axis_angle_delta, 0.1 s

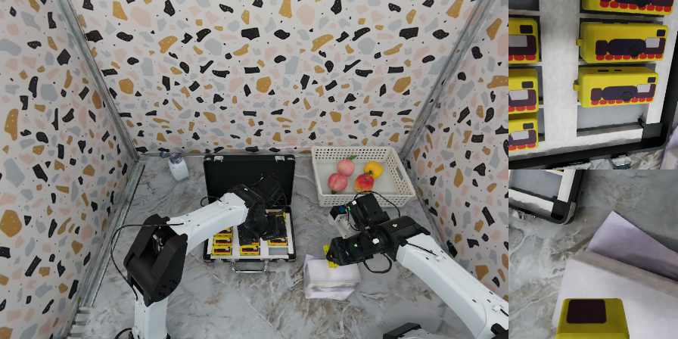R 221 -169 142, 20 36 -91, 29 -91 -30, 25. L 299 13 95, 12 -24 -96, 8 -96 25, 94. Camera -126 47 873, 67 0 -74, 1 -100 0

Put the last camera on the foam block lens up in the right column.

right position: 1.3 5.8 2.7; rotation: 0.72 -0.52 0.47 22.9; gripper: 1.4
left position: -1.5 0.4 4.6; rotation: -0.99 0.14 0.09 23.4; gripper: 9.4
